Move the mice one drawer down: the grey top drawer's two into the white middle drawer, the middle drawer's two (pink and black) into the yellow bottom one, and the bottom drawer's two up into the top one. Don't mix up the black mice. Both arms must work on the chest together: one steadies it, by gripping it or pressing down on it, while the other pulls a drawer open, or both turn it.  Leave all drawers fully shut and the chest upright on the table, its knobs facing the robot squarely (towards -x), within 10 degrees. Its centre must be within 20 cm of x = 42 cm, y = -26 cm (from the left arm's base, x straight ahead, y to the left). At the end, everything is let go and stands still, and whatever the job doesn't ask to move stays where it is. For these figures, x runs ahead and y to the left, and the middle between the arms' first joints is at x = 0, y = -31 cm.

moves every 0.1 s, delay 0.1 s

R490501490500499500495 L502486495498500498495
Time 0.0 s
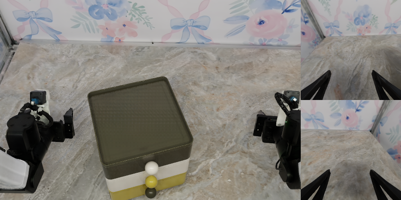C552 R590671375517542589599496483092 L435669378503533595600506494092

R480501480499498500495 L505473490495501497495
R472500471499497500490 L507459486494501495490
R481494479502499501490 L506468491494501496490
R485494479502501501490 L508480488489501495490
R485499476500502501490 L508489484484501494490
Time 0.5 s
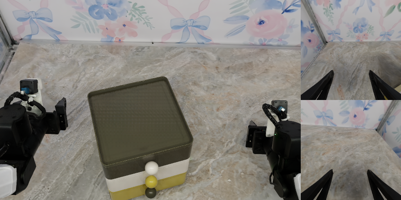C552 R581672368511544589599495490078 L435654375504531595600504494078

R479500470500501501490 L509478480485501493493
R485498477500501501490 L507476485490501494500
R488500477500502500490 L510478484489501494500
R487502474499502500493 L514482481486502494500
R481503468 L517473478487502493500
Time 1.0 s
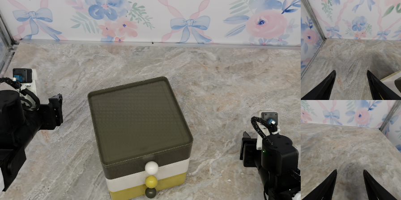C552 R571672358507544590600495495060 L438645370507542590600498493070

R489502476500503500500 L512474482491501494500
R492502476500504500500 L515477481490500494500
R492504474499503500500 L521483479488500494500
R484503468499501500500 L527477478487501494500
R491502477 L518480483491499495500
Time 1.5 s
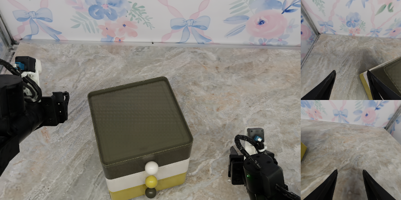C552 R560672348500544590600496502059 L446635364515552584599490489070

R494504477499504500500 L518485484491497495500
R493504475500504499500 L524493484489497496500
R484502470501501500500 L534491483488498496500
R492500478501503500500 L523489488492497496500
R493498481502504501500 L520492490493495496500
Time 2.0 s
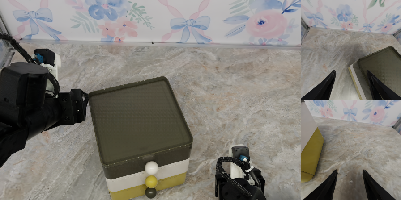C552 R550674336493545589599496510059 L460629358522561576598484485070

R488494482503504502500 L522495490492495496500
R477492477503501503500 L533494489491496496500
R485493485503503503500 L525493492494496497500
R487493485504503503500 L508493496497494498500
R484494483504502502500 L495494499499494499500
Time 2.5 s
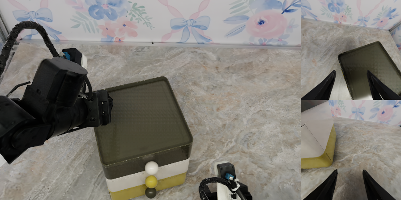C552 R541674327488546588599498515059 L473628353524568569597480486070

R474494478504499502500 L492493501501495499500
R469493479504499504500 L495492501502496499500
R470493482505500504500 L495491502502497499500
R470494483505500504500 L495491502502497499500
R467494485506500504500 L496492501
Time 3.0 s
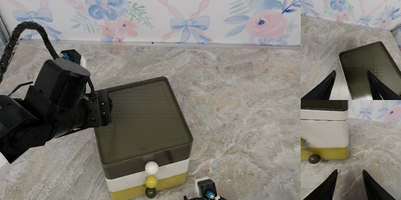C552 R527675318480545587597499523059 L472628353522569569597480489070

R465495487506499504500 L497493501
R467495490506499504500 L497496500
R476494494506500504500 L498497500
R478493497505501504500 L499498500
R479493498505501504500
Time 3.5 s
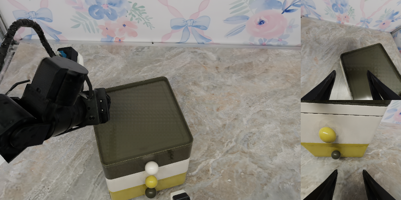C552 R515677313475543587596501527059 L471627353521568570597479490070

R479494498505501503500
R481494498505501502500
R485494499505501502500
R488494500505501502500
R490494500505501501500
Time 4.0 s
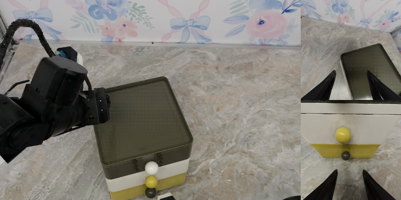C552 R507678312473541587596503528059 L471627353521568570597479491070

R490494500505501500500
R489494500505500500500
R490494500505500500500
R494494501505501500500
R496494501505501500500
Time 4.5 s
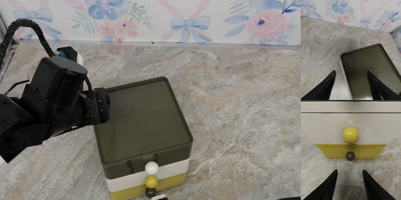C552 R504678311472541587596504529059 L471627353521568570597479491070

R497493501505501500500
R498494501505501500500
R499494501504501499500
R500494501504502499500
R500495501504502499500
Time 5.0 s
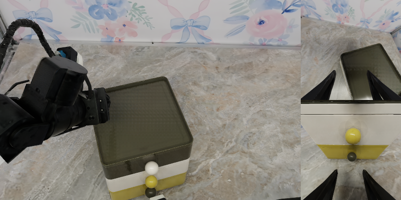C552 R503678311472539587596504529059 L471627353521568570597479491070

R501497501503501499500
R503500501
R503501501
R502501501
R502502500
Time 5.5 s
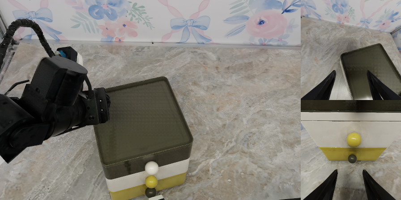C552 R502676311472536589596504528059 L471627353521568570597479491070

R502502500
R502502500
R502502500
R502502500
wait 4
R498502507500500500495 L503507502
R496504514500500500495 L506515503
